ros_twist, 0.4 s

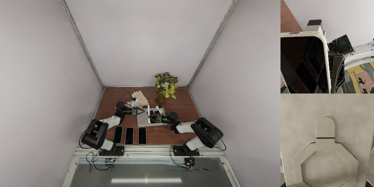R 222 -14 170, 18 98 -4, 36 -10 -93, 76. L 250 45 223, -1 -100 -2, -46 -1 89, 94. Camera -132 59 893, 65 1 -76, 0 -100 -1

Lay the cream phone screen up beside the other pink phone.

right_twist: {linear: {x: 0.000, y: -0.001, z: -0.001}, angular: {x: 0.01, y: 0.01, z: 0.00}}
right_gripper: {position: 0.056}
left_twist: {linear: {x: -0.001, y: 0.000, z: -0.001}, angular: {x: 0.01, y: 0.00, z: 0.00}}
left_gripper: {position: 0.094}
